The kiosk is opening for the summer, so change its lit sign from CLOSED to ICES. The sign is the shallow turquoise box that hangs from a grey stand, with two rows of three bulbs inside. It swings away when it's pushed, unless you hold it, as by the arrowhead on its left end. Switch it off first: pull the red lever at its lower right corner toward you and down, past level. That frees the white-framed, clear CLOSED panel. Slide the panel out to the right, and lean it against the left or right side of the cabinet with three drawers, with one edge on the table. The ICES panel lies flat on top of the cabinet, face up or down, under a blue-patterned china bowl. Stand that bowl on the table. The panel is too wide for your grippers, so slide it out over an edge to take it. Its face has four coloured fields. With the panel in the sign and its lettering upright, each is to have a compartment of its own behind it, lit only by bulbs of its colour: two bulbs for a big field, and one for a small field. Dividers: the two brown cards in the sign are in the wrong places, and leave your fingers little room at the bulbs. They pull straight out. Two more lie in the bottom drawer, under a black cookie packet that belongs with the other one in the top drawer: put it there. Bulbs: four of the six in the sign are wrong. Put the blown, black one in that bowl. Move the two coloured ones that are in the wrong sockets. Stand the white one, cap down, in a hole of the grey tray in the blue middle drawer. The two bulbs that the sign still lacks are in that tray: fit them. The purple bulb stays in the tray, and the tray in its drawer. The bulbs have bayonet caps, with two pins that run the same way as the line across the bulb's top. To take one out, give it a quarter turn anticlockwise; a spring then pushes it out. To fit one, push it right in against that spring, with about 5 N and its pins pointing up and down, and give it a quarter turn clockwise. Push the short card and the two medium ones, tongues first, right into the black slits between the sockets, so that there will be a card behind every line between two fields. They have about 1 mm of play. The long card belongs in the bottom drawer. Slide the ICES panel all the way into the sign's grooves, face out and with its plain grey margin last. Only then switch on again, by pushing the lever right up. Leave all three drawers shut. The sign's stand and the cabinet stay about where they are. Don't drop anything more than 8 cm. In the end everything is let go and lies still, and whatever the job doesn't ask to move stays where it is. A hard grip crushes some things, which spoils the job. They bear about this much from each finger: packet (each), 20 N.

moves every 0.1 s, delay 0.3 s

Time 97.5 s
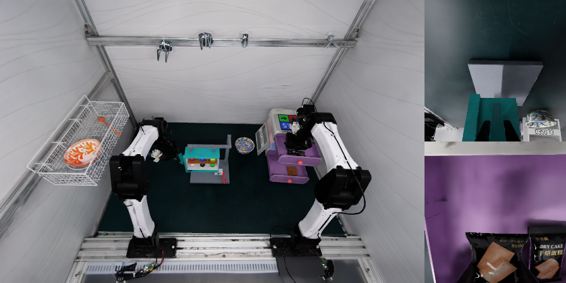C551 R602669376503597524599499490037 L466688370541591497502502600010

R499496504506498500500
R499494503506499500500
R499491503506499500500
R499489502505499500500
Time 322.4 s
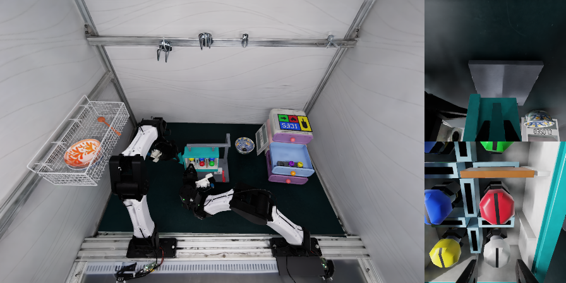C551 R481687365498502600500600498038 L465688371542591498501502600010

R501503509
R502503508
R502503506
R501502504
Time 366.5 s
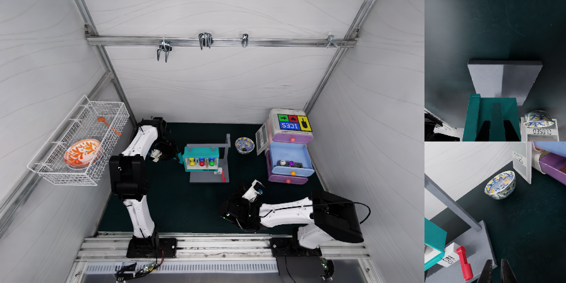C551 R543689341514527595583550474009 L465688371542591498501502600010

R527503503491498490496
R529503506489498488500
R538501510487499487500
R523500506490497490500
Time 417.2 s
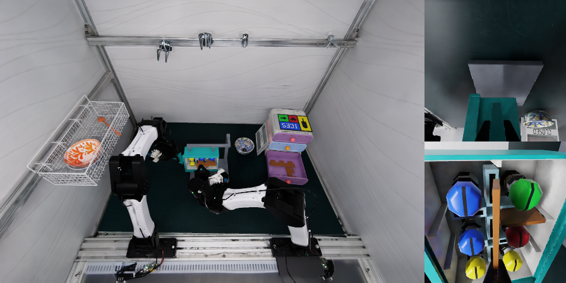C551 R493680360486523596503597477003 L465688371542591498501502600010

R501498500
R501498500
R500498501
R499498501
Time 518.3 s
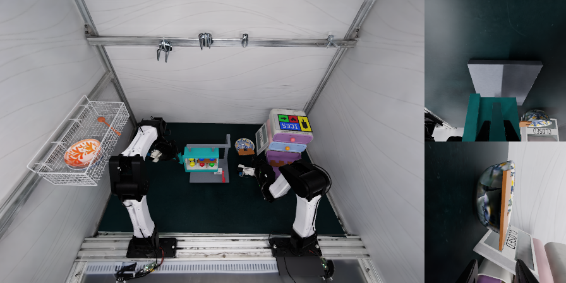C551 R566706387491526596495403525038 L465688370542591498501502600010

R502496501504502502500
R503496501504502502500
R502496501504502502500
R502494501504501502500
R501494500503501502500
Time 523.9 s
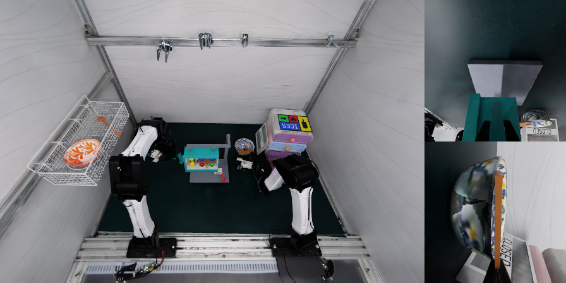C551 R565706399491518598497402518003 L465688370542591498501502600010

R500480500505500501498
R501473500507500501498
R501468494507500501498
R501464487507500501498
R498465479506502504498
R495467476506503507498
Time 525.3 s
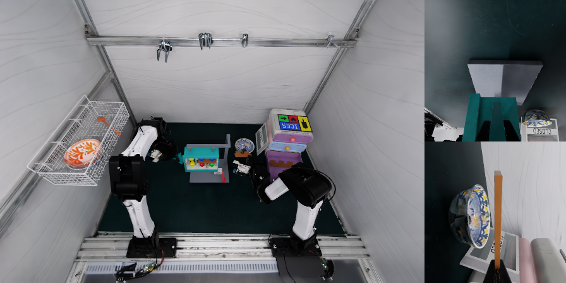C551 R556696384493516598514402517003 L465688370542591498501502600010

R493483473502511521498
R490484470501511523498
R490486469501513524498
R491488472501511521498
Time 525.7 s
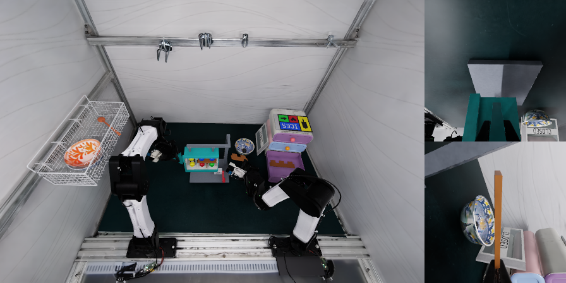C551 R549692375496516599532407516003 L465688370542591498501502600010

R489486471501512523498
R489484472501513525498
R490482476502512523498
R485482474502512525498
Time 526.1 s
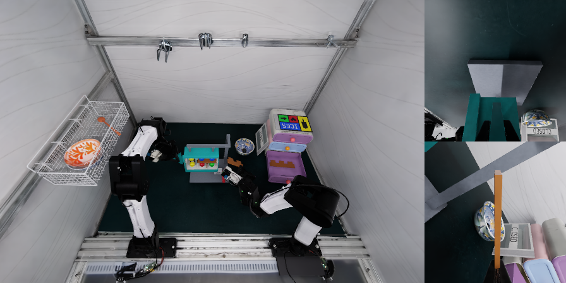C551 R543691365499518598548414516003 L465688370542591498501502600010

R485485473501513526498
R488487478502511521498
R484488479503512522498
R482490481503513524498
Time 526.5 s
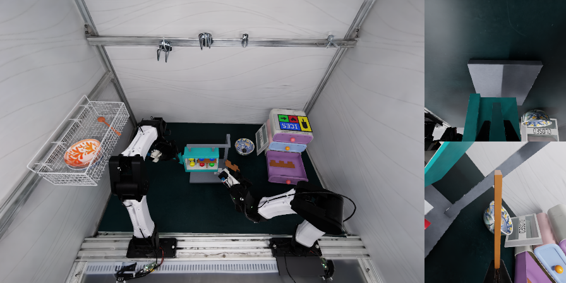C551 R536688356503519598564424513003 L465688370542591498501502600010

R485490486503511520498
R479497487503510519498
R478503489503511518498
R476503490504510516498
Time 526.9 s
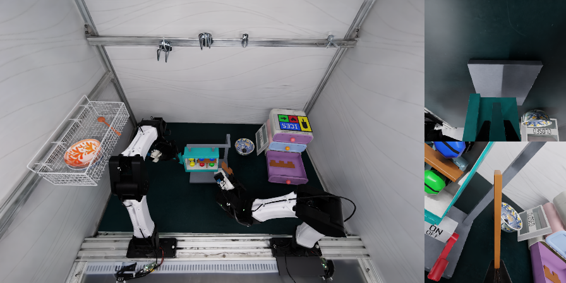C551 R528685350505520598579440508003 L465688370542591498501502600010

R471502492506509517498
R471502497507510517498
R466502500507511518498
R463502500508510518498
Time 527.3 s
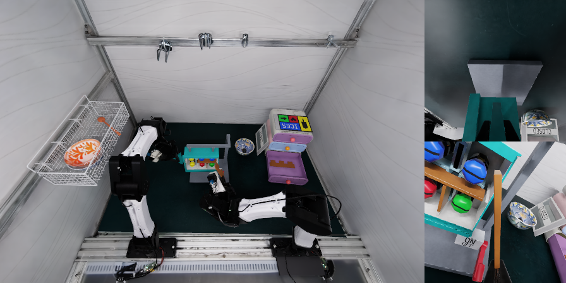C551 R518685347508521597589454503003 L465688370542591498501502600010

R464502499508509518498
R465503499509509516498
R467503499509509515498
R471503499509508513498
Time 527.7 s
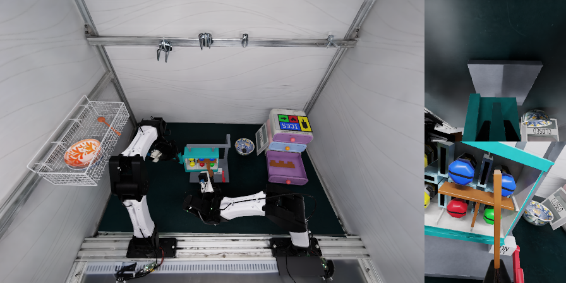C551 R504687348512520597596471494003 L465688370542591498501502600010

R479502498508507510498
R489501497507505505498
R492501499507504503498
R494501501507503502498
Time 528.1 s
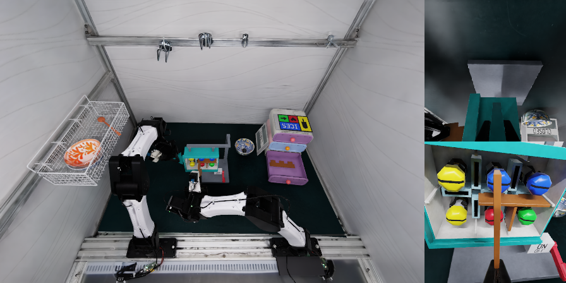C551 R490689350516518597599491485003 L465688370542591498501502600010

R491500503507503502498
R494500502506503501498
R498499504506502500498
R503500506506502498498
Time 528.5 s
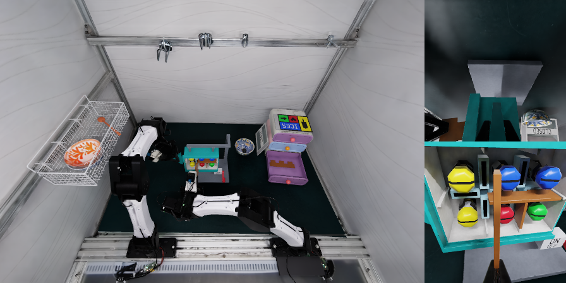C551 R487689350518518597598497482003 L465688370542591498501502600010

R504500508505502497498
R503496510505502498498
R503493512505502499498
R504494509505501499498
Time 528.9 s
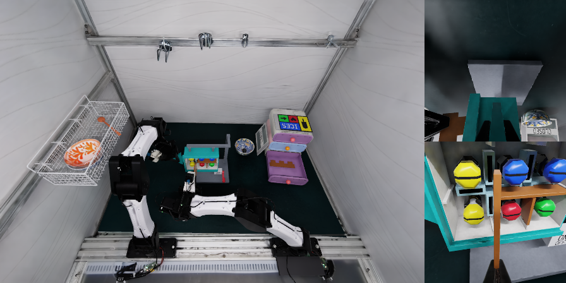C551 R486691351518518597598498482003 L465688370542591498501502600010

R503491505505501500498
R501485502505501501498
R500480502505502503498
R501480502505502503498
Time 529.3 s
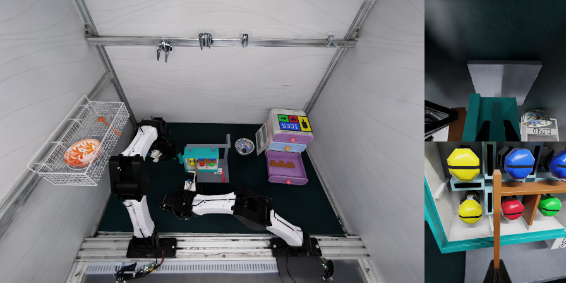C551 R487694354518517597598495482003 L465688371542591498501501600010

R501480502505502503498
R501481502505502503498
R501483501504502503498
R501489501503501502498
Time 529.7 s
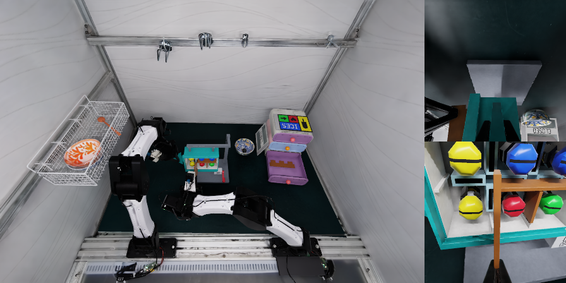C551 R486694354518516597598494482003 L465688371542591499501501600010

R500496500
hold
R501504500
R501506500
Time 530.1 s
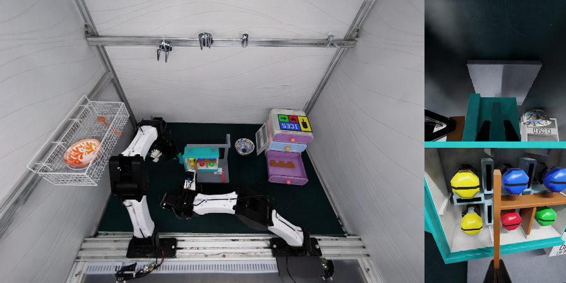C551 R486689354519513597598499481003 L465688371542591499501501600010

R501506500
R501505499
R501504500
R501503500
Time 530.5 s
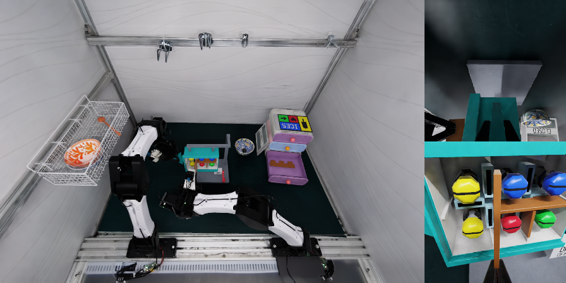C551 R486689354519512597598499481003 L465688371542591499501501600010

R500503500
hold
hold
hold
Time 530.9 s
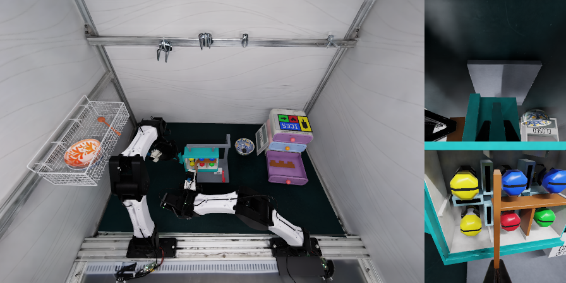C551 R487690354519512597598498481003 L465688371542591499501501600010

R498501501
R497501502498499500498
R497501505
R496501508
R496501507
R497502507
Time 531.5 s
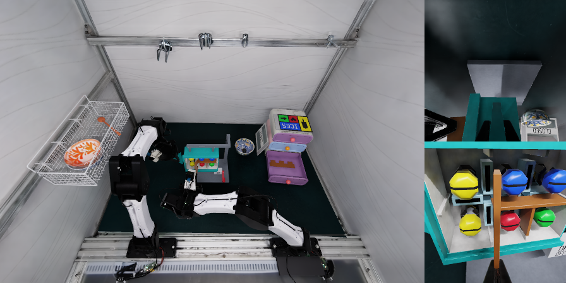C551 R487690355519513597598497481003 L465688371542591499501501600010

R497503507497499500498
R498503505
R498502506
R499501506
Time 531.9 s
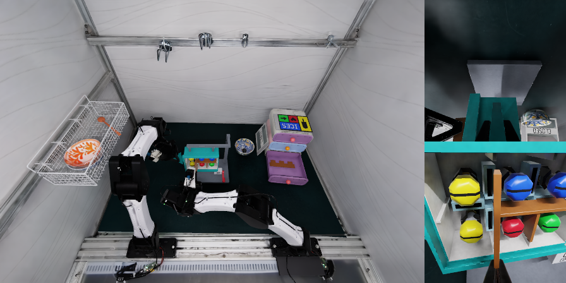C551 R486689357520513597598497480003 L465688371542591499501501600010

R498501504
R498501502
R498500500
R497500499
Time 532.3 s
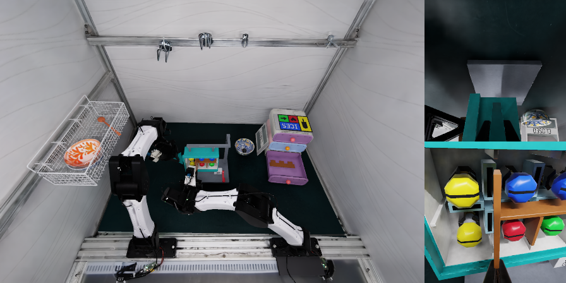C551 R487690359520514597598496480003 L465688371542591499501501600010

R498500499
R498500499
hold
hold
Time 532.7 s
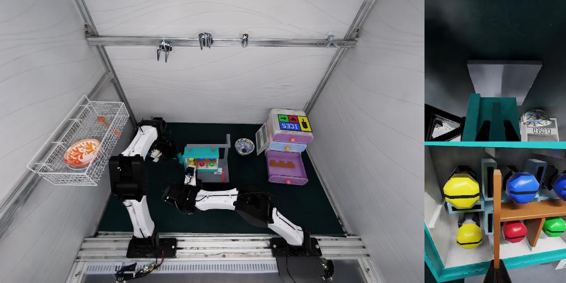C551 R487690359520514597598496480003 L465688371542591499501501600010

hold
hold
hold
hold
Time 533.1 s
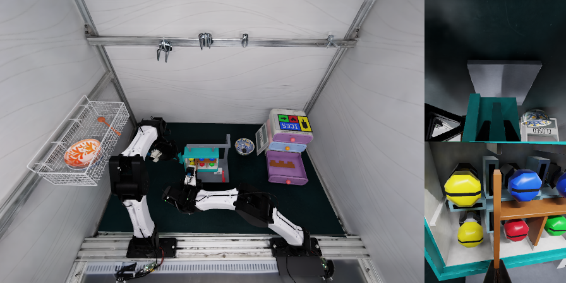C551 R487690359519515597598496481003 L465688371542591499501501600010

hold
hold
hold
R500500501
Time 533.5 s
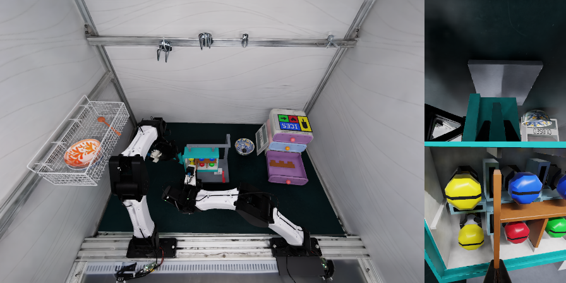C551 R486690359519515597598497481003 L465688370542591498501502600010

R500500502500501500498
R500500503
R500500504
R500500506
R499500507
R499500508
R499500508
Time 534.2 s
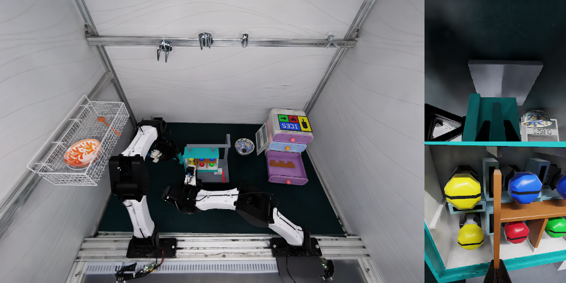C551 R487690359519515597598496481003 L465688370542591498501502600010

R499501506
R499501506
R500502506
R500502505
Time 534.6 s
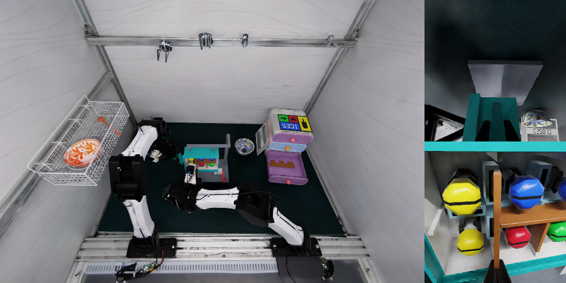C551 R487690361519515597598497481003 L465688370542591498501502600010

R499502505498500500498
R498502505
R497502505
R495502505498499500498
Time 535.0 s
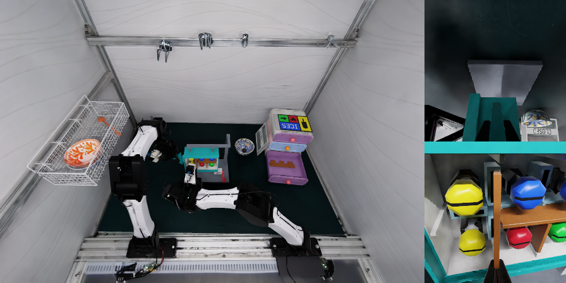C551 R486689361519515597598497481003 L465688370542591498501502600010

R493502505498498501498
R493502504
R492501502499498501498
R492502502499497501498
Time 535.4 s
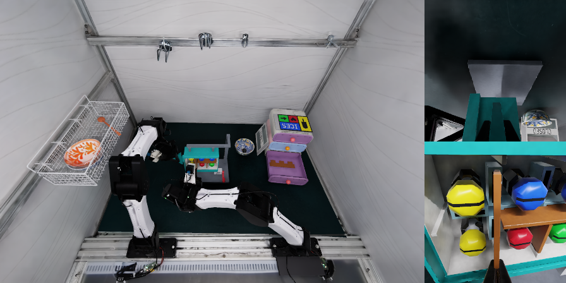C551 R486689361519516597598496482003 L465688370542591498501502600010

R493501502500498501498
R494500503500499501498
R495497503501500501498
R495495503
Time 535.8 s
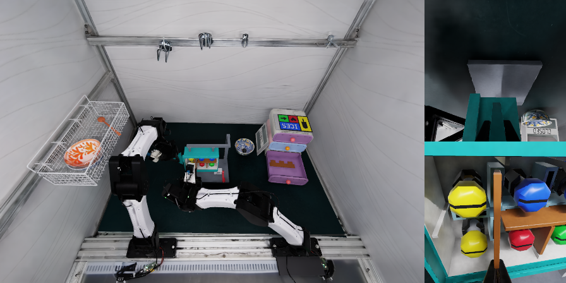C551 R486689362519516597598496482003 L465688371542591498501501600010

R496493504503501501498
R496490505504502501498
R497489505504502501498
R497489504504502500498
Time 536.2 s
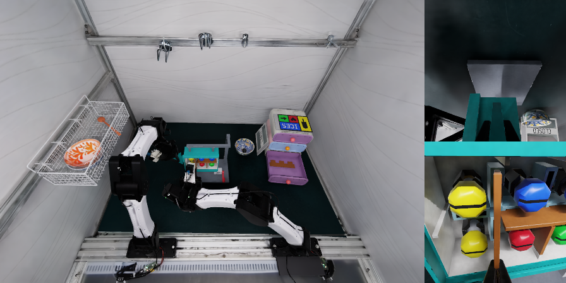C551 R486689362519515597598496482003 L465688371542591499501501600010

R497489504504502501498
R497489504504502501498
R496491504503502502498
R496492504502501502498
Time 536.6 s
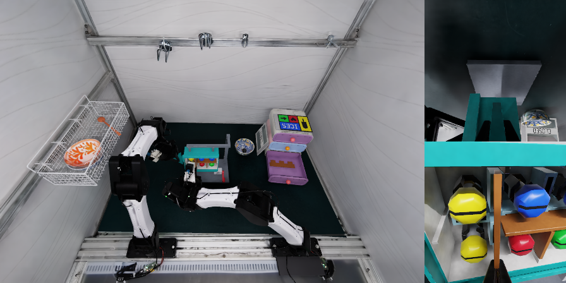C551 R486688362519514597598496481003 L465688371542591499501501600010

R496494503502501503498
R496495504501501503498
R496495504
R496495503
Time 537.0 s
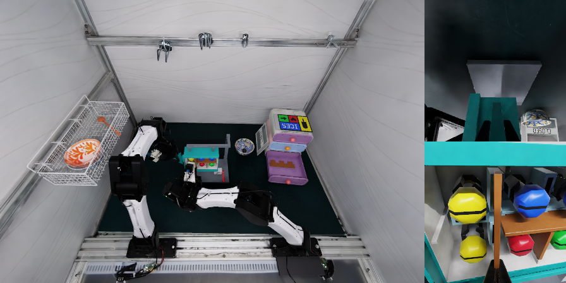C551 R486688363520514597598495481003 L465688371542591499501501600010

R496495504
R496495504
R496495504501501503498
R496495504
R496495504
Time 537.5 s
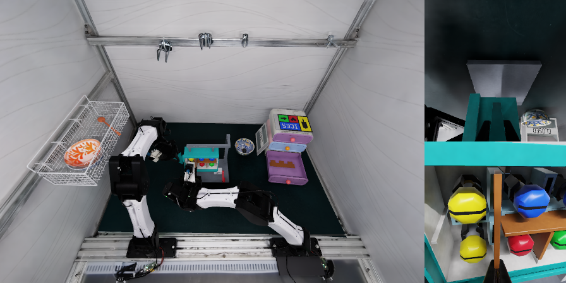C551 R486688362520514597598495481003 L465688371542591499501501600010

R497495503
R497495503
R497495503
R497495503
